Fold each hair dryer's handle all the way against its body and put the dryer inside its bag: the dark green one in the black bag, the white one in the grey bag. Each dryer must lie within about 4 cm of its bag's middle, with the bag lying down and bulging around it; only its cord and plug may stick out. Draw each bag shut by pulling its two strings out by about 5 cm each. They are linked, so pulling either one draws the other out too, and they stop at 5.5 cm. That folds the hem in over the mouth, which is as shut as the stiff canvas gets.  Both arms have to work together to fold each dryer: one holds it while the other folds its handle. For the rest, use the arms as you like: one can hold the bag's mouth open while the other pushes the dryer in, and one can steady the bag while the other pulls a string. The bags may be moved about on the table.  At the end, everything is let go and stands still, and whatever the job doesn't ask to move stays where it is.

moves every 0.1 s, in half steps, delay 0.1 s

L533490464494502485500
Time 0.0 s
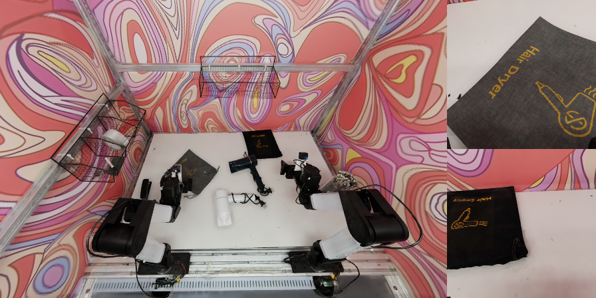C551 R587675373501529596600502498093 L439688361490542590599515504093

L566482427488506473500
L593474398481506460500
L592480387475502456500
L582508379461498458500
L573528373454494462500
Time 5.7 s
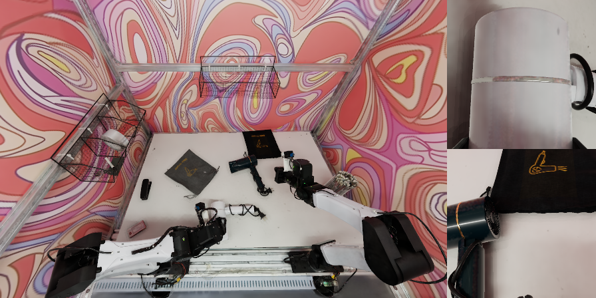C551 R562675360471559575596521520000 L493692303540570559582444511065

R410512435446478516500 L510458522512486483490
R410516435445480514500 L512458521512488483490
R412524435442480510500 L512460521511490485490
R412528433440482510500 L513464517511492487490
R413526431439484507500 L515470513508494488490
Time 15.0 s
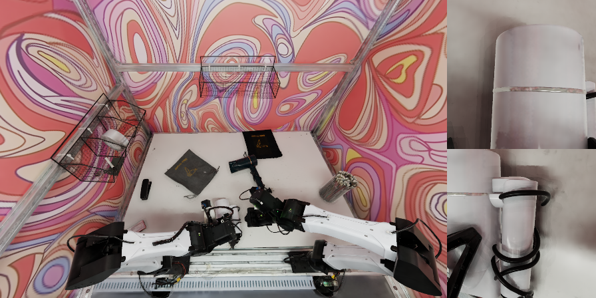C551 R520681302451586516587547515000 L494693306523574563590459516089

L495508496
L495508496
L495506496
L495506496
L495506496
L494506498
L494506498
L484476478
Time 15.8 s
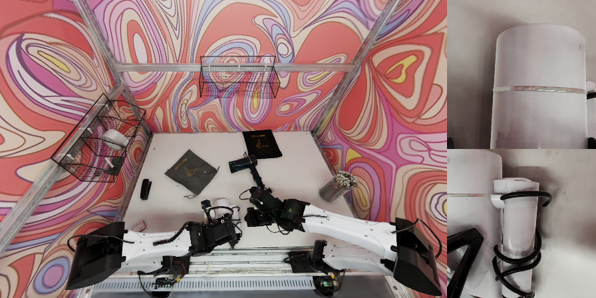C551 R520681302451585516587547515000 L494693306523574563589458516089

L475446460
L466414451499504504500
L473388460501502496500
L499386527507518485500
L523398590509536478500
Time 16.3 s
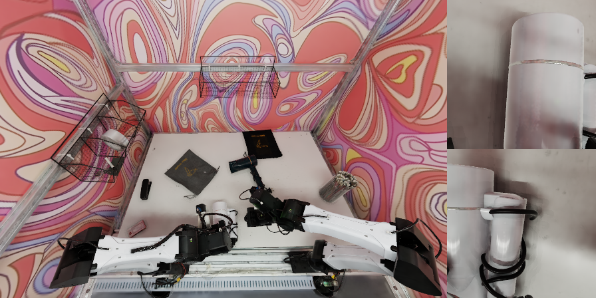C551 R520681302451585516587547515000 L487686298520579558594467512089

L543418638513554475500
L575426649518576470500
L603424654524594466500
L616412665531602457500
L622394681541602452500
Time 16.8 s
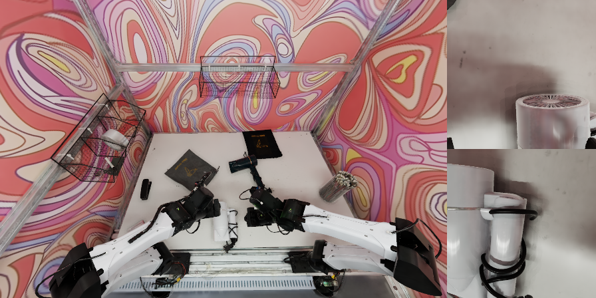C551 R520681302451585516587547515000 L484687319532586540594466498089

L615384689548600449500
L605390692552596450500
L592404688551592454500
L577418681547590459500
L566430671543586464500
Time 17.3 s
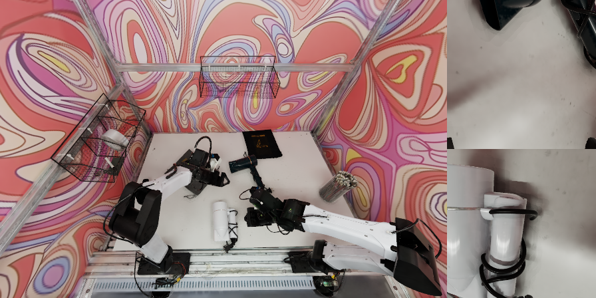C551 R520681302451585516587547515000 L496684348562577518576449458089

L556442664538584466500
L549452653533582469500
L530456594527560475500
L513460530521538482500
L500454481511520487500
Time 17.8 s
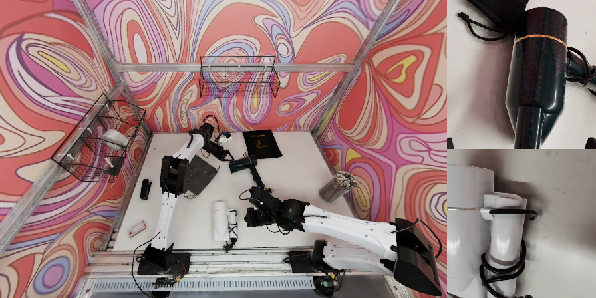C551 R520681302451585516587547515000 L507683383576565492537447424089

L506444502518512485500
L508444521524506485500
L510446528526504485500
L508448532525502489500
L505456529522500490500
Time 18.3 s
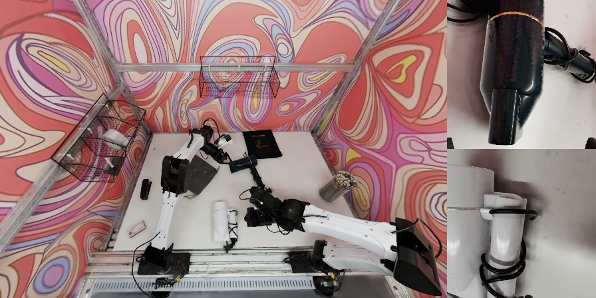C551 R520681302451585516587547515000 L507682378577562485530444423089

L503466524517498493500
L498484512509498497500
L499492504
hold
L499504496
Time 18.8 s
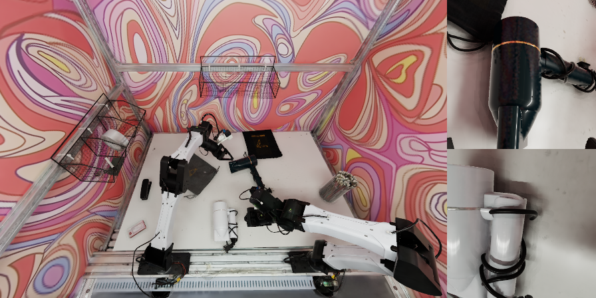C551 R520681302451585516587547515000 L508677382580560491528450418089

L501506498
L501504498
hold
hold
L524522497
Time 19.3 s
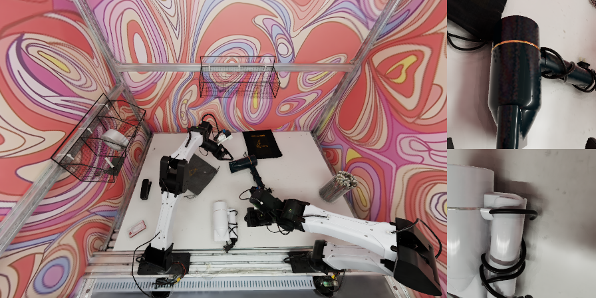C551 R520681302451585516587547515000 L508677382580560491528450418089

L547544497
L568562499
L582568500501504503500
L573568501
L556580504
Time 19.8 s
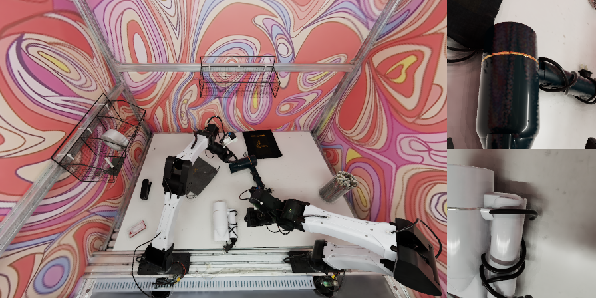C551 R520681302451585516587547515000 L517681380580559490527450418089

L537584504498496506500
L524584504496496507500
L516576503496496507500
L515564505498498506500
L510560503498498506500
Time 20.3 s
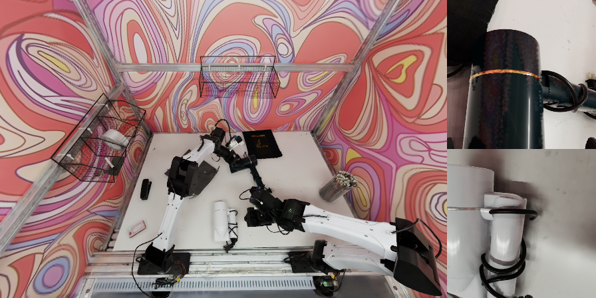C551 R520681302451585516587547515000 L523686380581558491527450418089

L508558501498498508500
L504556499496500507500
L504552499496500507500
L504550499496500507500
L504550499496500507500
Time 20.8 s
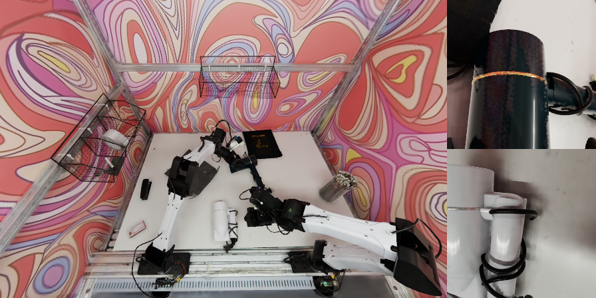C551 R520681302451585516587547515000 L524688380581558491527450418089

L503544499498500506461
L502526501499500504461
L501506503502500501479
L501504503502500501487
L501504503502500501487
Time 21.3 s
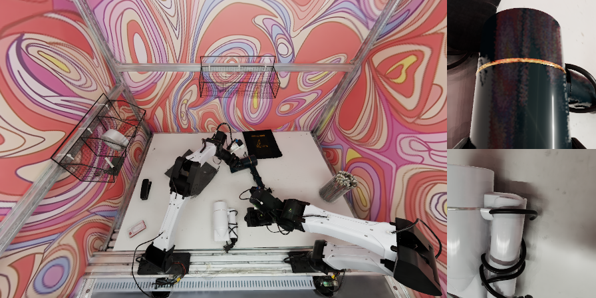C551 R520681302451585516587547515000 L524693380579560490528449419064

L501504503502500501487
R537496527496510501500 L502476501501498503490
R574492556494520500500 L503448499
R606490575491526501500 L516428476501488509490
R612488570491524501500 L530410453500478513490
R608494561487518500500 L543408426499466515490
R604500555487516500500 L558408412500458513490
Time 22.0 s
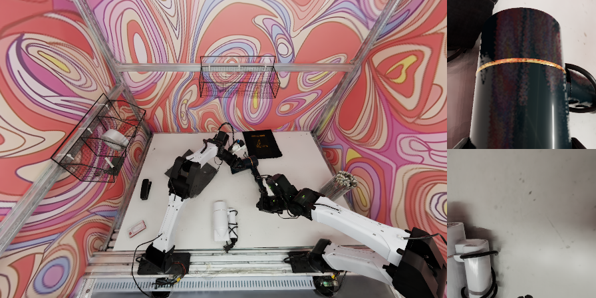C551 R537679317453585523587549495000 L526692375575566494537450421065

R601498558487514502500 L565412418502450501490
R595496565489514503500 L564416433505444491490
R593496570490514505500 L558420452509440480490
R593498570492514506500 L556422464511438474490
R595504571492516506500 L554426471509438465490
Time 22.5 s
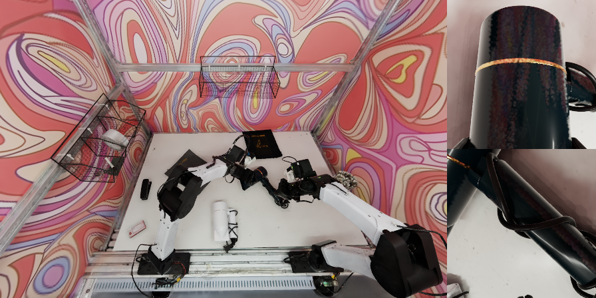C551 R561681332458588525583548472000 L536690353567574509561453436065

R594508573494516506500 L556428472509440459490
R587518569494514506500 L553436473509444454490
R582528565494514504500 L553442473505448451490
R552540540499508504500 L543454485504460457490
R529550522 L531464495502470463490
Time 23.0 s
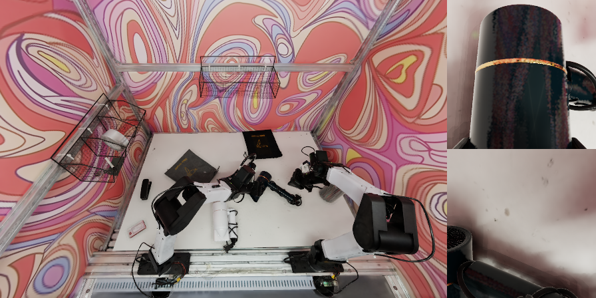C551 R581686346462589526576546455000 L544692342568565533572447456065

R507532511 L521460507504482470490
R498520506 L515456513504488476490
R494506506 L514456515504494480490
R494502504 L512456514506496483490
R494504500 L513456513506496483490
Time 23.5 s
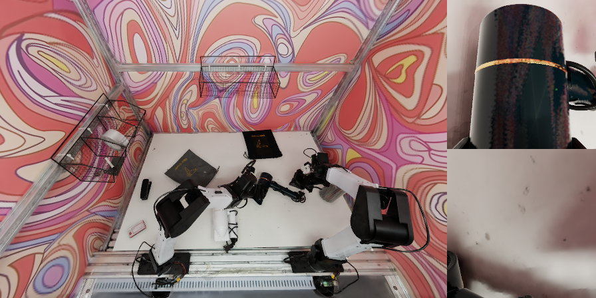C551 R584691348462588528576547455000 L546693341570561538572441463065

R494504498 L513456513508498484490
R497504497 L513456513508498484490
L513458511509500486490
L514458509509500486490
L514460509510500489490
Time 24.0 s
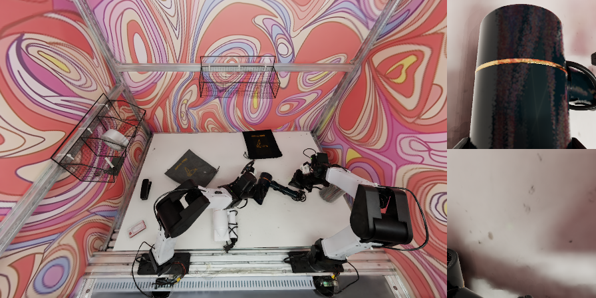C551 R583691348460587527576548456000 L546692341570560538571439465064

L512464508509500490490
L508470507506500494490
L504476506504500495490
L503480503
L504480501
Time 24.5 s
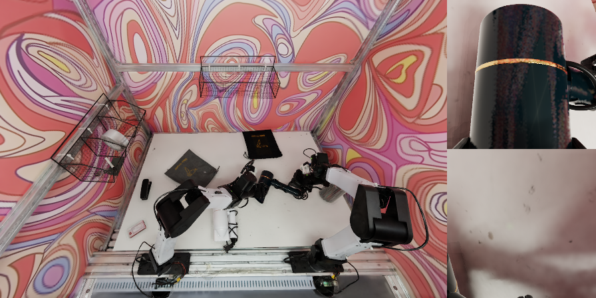C551 R583691348460587527576548456000 L548690342572557540569438464064

L504482501
L503484503
L501490503
L502492501
L502494501
L502494501
L501494503
L501494503
L502494501
L504496501
R495500471503504499500 L504496501
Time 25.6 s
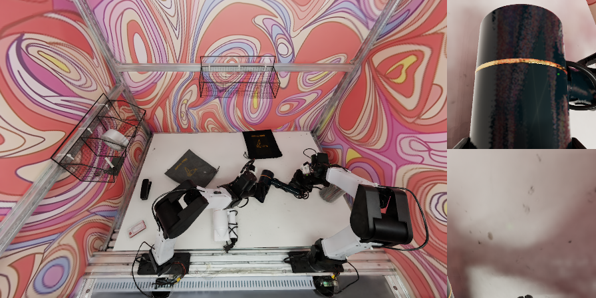C551 R583691348460587528576548456000 L548688342573556540569437463064

R491500444506506496500 L501496503
R478496425508508494500 L503494503
R473488428511510491500 L503490509
R459490440514510490500 L499490516503496497490
R445494444511510491500 L498490518503496497490
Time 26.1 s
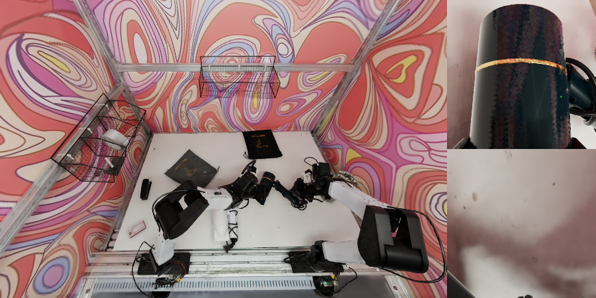C551 R580692336463587533576549456000 L549689339573557537568438462064

R434496457511512493500 L499490516503496497490
R430496471510514495500 L500490513503496497490
R456492494509514497500 L503494503
R461490508511516497500 L506498494
R464494513509518497500 L504500493
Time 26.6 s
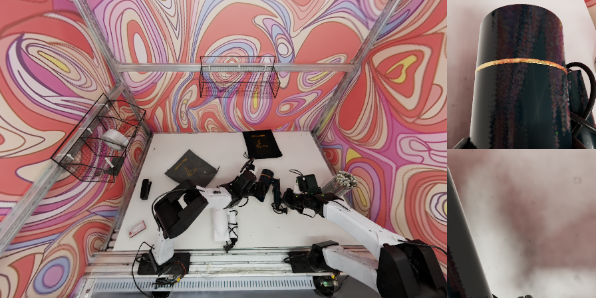C551 R567692326467587536578547458000 L548687343573555541568437463064

R453490516511514497500 L503506490
R469484524513514498500 L500512487497504503490
R477484532515514501500 L500514487497504503490
R479482537515512501500 L497514489496504505490
R475480538515510501500 L497516491496504505490
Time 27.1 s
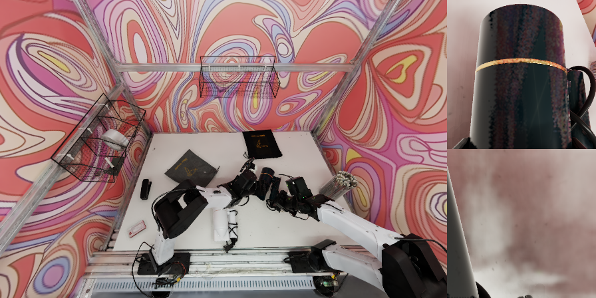C551 R561694325471589536578544455000 L548686344573553542568436463064

R479476537516508503500 L496514492496502505490
R479468544518508504500 L497514491
R478466548520506504500 L496514492
R473464550520506504500 L496514492
R470462551520506504500 L496512492
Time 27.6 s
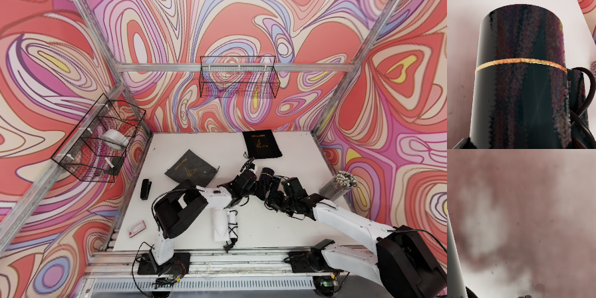C551 R558696325473590535578542453000 L548686344573554542568437463064

R475460551522506505500 L497510495
R477460549522506505500 L497508495
R479456550523504507500 L500506494
R479456550523504507500 L502504494
R479454550523504507500 L502504494
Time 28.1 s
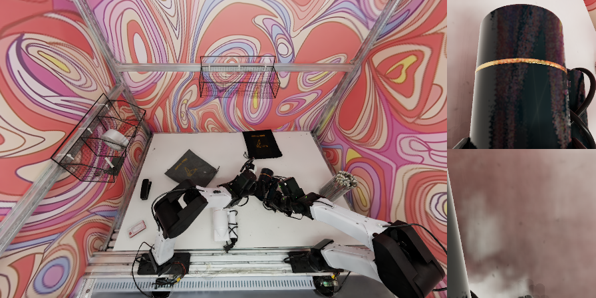C551 R557697325475591534578540452000 L548687343572555542569437464064

R479454550523504507500 L502504494
R478458548522504509500 L502504494
R477460543522502511500 L502502494
R478462541520502511500 L502504492
R479464539520502511500 L502502492
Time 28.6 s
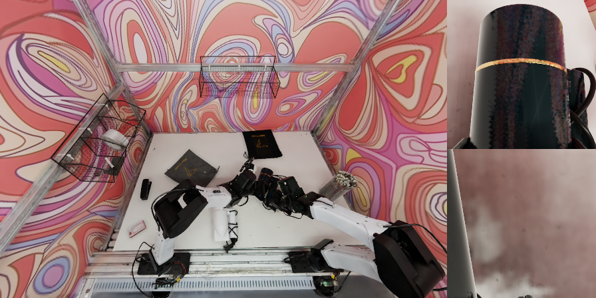C551 R558696326477590536578539452000 L547687344572555542569437464064

R477464539518502510500 L502502492
R478466535517500512500 L505502491
R479468533517500512500 L505504491
R477470530515500511500 L506504489
R477472530515500511500 L506504489
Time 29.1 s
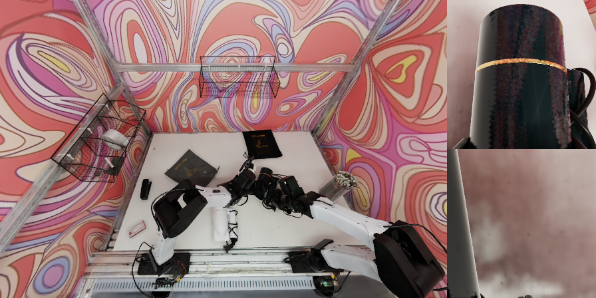C551 R558695327478590538578540452000 L547687344572555543569437464064

R501470517515498511500 L506514489506504508490
R523468501515498511500 L506522489511504518490
R539456490515498511500 L506532489515504526490
R549464468506496506500 L502540492517502533490
R542466457496492501500 L497546503519500538490
R535466451489490496500 L488554511519496540490
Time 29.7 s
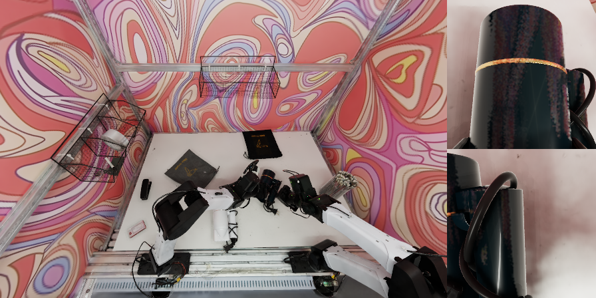C551 R563684330473582550573552455000 L549688341570557543572445457065

R527488450482490492500 L482552523514492534490
R519512454480492491500 L473550531510488527490
R516534452478492491500 L472546535506488521490
R514540456480494491500 L474540534505488516490
R514534463482496492500 L477538532504488514526
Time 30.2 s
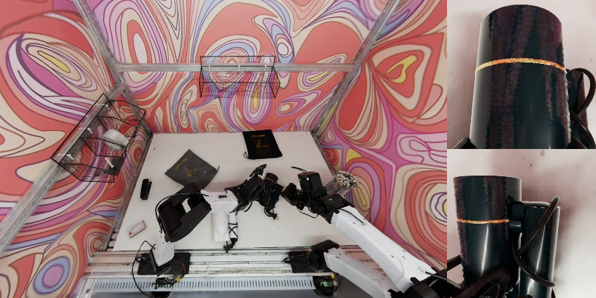C551 R565677329471581550574553458000 L551690338566561544575455451064

R516532465484498492500 L477536532504488514526
R513530468485498495500 L477536526502488513518
R510524476489498496500 L468554513494490517500
R506520483492498498500 L467566498491494520500
R503512490 L474552489491498516500
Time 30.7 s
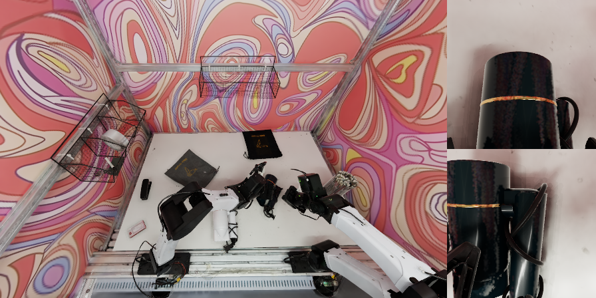C551 R566680325472585545576548456000 L551689344564558550577458452089

R501504496 L458504476492500512500
L442462466493500508500
L425424465496502505500
L421396470499504502500
R491474510487506481540 L431406524514524496485
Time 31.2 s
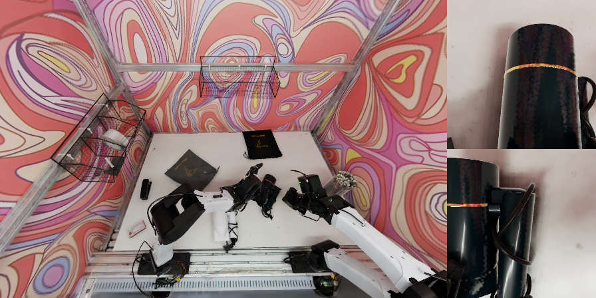C551 R567681324472586544576547456000 L542687340559564549580461455089

R480450517475512460540 L443432570523544495485
R470432528473514441540 L454476607531560495492
R478440529475520429540 L474492618538574494500
R489470515483524418536 L502494616544584489500
R489478513493522411517 L515484614549592485500
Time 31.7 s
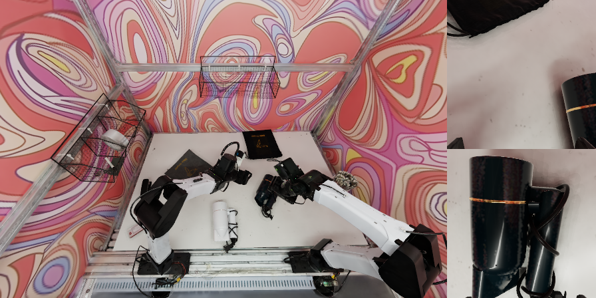C551 R556672330494595531585521453073 L525682362567559546571469437075

R475498513510512411500 L513482614552592481500
R465506516522506413500 L507488612554592482500
R454516519534498416500 L500508603549592485500
R441518527543492419500 L496522596544592487500
R467504525538494443500 L501516540528570490500
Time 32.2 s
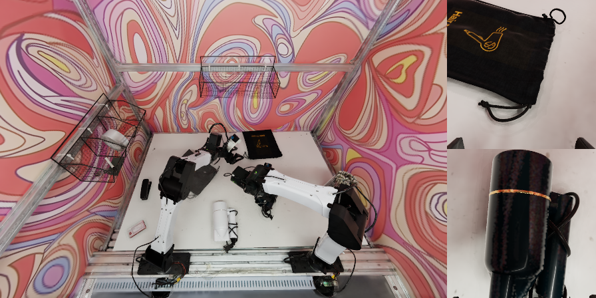C551 R542677332538585536587480455083 L523685397586544527534492406075

R496486520529500463500 L504508482509548492500
R518468514521504480500 L511498441494532494500
R520468517517504487500 L522482452494524492500
R515476511513502487500 L523478463496518492500
R514480509510502489500 L522476471496514492500
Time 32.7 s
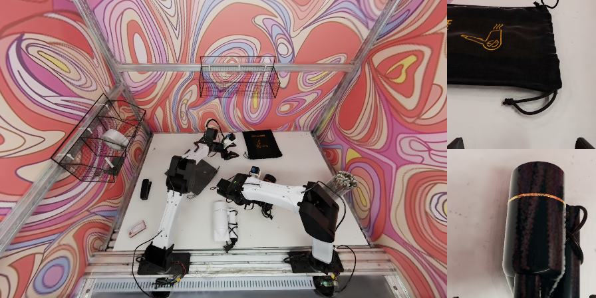C551 R538679333550574545584471455083 L520689402590542513514500401075

R510482508508500490500 L520476479499512491500
R506490506504500493500 L512476489500508494500
R503498503 L503482497
L499490502
R500506500 L497496501
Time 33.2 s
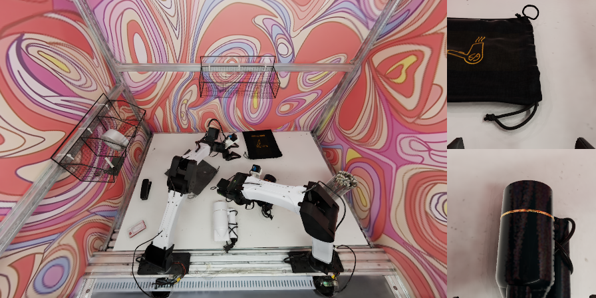C551 R539676335553570548583470453083 L523687398592539507508499400075

R498506499 L497498503
R498504499 L499498504
hold
hold
hold
hold
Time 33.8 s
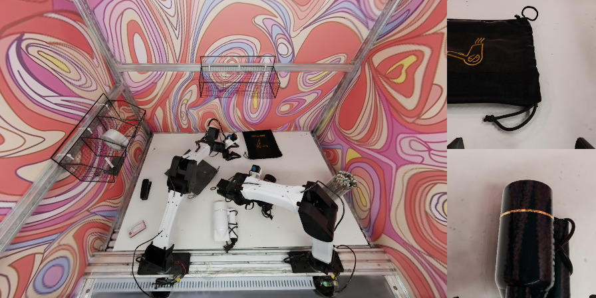C551 R539676335554569548582469453083 L523686398592539506507498400075

hold
R510524501 L523518507
R522546505499504502500 L544538512
R525552506 L548548514
R529558509 L552576509495498503500
R525564513501502503500 L548588507492496504500
R525562513 L538580512494494504500
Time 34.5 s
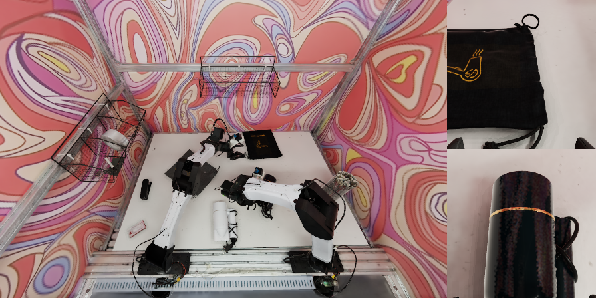C551 R544684335556569546581468451083 L531688400593537505506500400075

R522554518 L530568512497494503500
R515542518 L522552511499494504500
R511534516 L515542511
R506526513 L510534509
R506522508 L504534508
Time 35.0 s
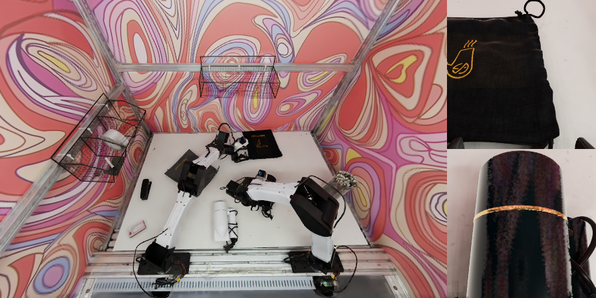C551 R549692337556570545580468450083 L536695401592538505506499400075

R504514506 L503534505
R505510504 L501534504
R506508502 L501534504
R508506501 L501534504
R509506499 L501532503
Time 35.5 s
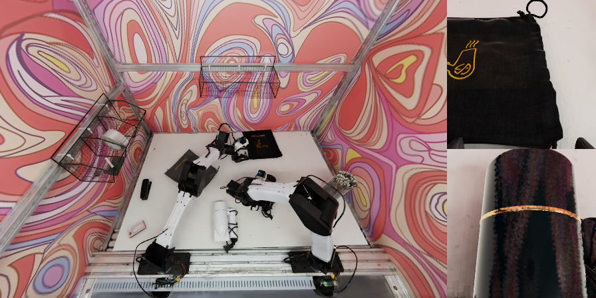C551 R548694338554570546581470450083 L537696401592538507507500400075

R509506499 L502522501
R509506499 L502506501
R507504498
R504502499500500500467 L500500500500500500460
R503502499500500500467 L498500499500500500460
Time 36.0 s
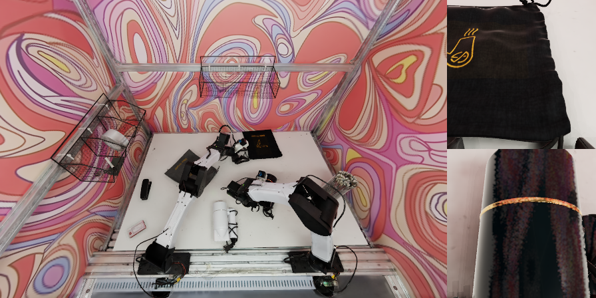C551 R549695338555569547581469451083 L537699401592539507508499400075

R500500500500500500483 L498500499500502500460
R497500501499500502486 L498500499500502500460
R497500501499500502486 L498500499500502500460
R497500501499500502486 L499500497500500500460
R500470500499496502490 L492486479502496513490
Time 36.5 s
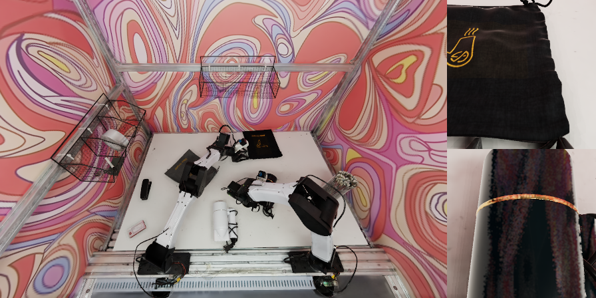C551 R550695338555569547581468451065 L537699402592539507509499400050

R502442501499492502490 L483472461503490528490
R511432499501476503490 L476464437501482540490
R518424497503460503490 L473462430501478547490
R523432499504448501490 L470460425501474547490
R516444509506444500490 L466460430500472546490
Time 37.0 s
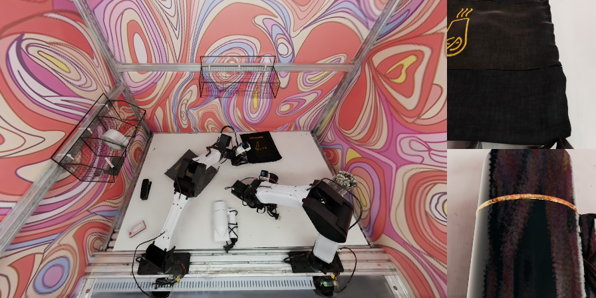C551 R553690336549572550586468461065 L534697391583555512515499401050

R507456517508440501490 L461460432498470546490
R499462521510438503490 L461460434496468545490
R494460523511438506490 L459464434492466544490
R491456527515438507490 L459466432490464543490
R484454529516436509490 L457468431486464542490
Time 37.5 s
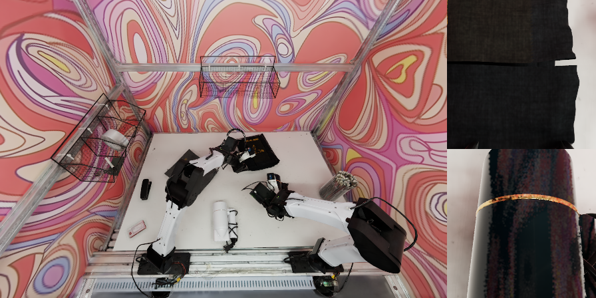C551 R561689333531574559594466494065 L530693376563575520529501404050

R484454530518436510490 L456472429484464543490
R479454531517434512490 L455474433479466544490
R477452532519434513490 L456474435477466543490
R475452532520432515490 L464470450475470544490
R472450533522430516490 L468470458472474546490
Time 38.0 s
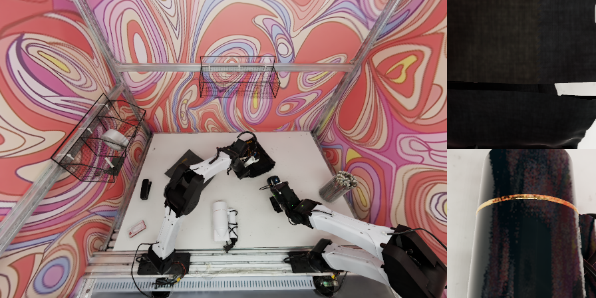C551 R567691332512578562592467523065 L527691365541589520542501409050

R464456539524436516490 L470482463470478545490
R453462541524442516490 L465506459467480544490
R447466539523450514490 L457522452465482543490
R448470538521460513490 L455522458472486535490
R451472534519470513490 L457516463481490527490
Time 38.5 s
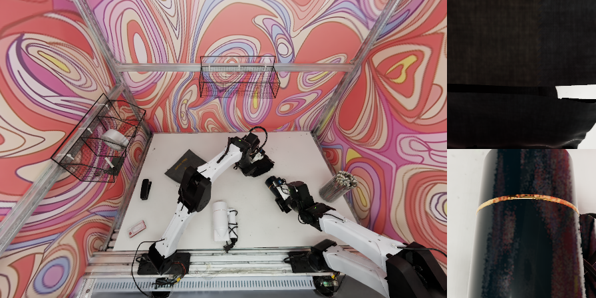C551 R570692333492578563583471547065 L528684362524596512552498414050

R454476531518476514490 L460510468485492520490
R459478529517482514490 L468506475489494515490
R464480526515484511490 L477506482492496512490
R467476523513486511490 L480504485492496510490
R471476518513488511490 L483504486495498509490
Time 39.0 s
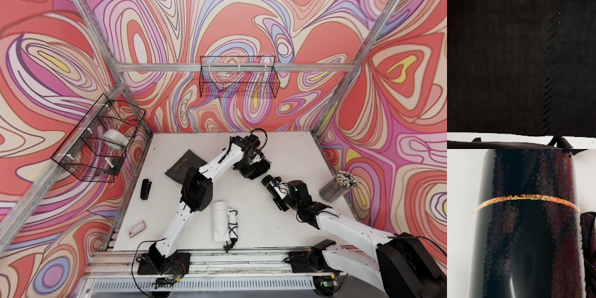C551 R567693336485575564579471554065 L525685359515599507555498416050

R472474514511490510490 L489506490496498505490
R472474514511490510490 L494506494
R472474514511490510490 L496506494
R474474515511490510490 L497504495
R476474515510492509490 L497502497
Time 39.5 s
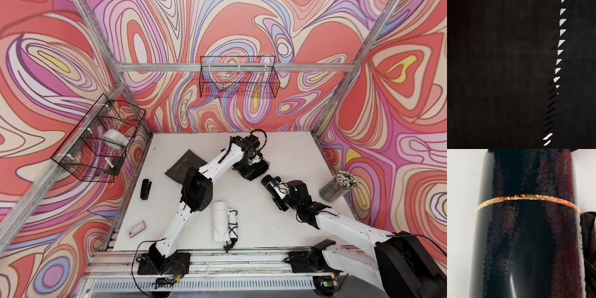C551 R566693336484575564578470555065 L523686358512599506555498417050

R480474515510494509490
R484476516510496508490
R489476515511498506490
R492476516510500503490
R497478516510502503490 L500496500
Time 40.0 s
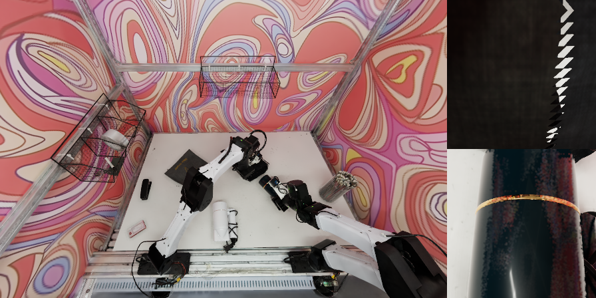C551 R564693336479574563577473557065 L523686358511599505556498417050

R498480514508502502490 L502496501
R498482512508502502490 L502496501
R499484510506502500490 L502496501
R499486508 L502496501
R500490506
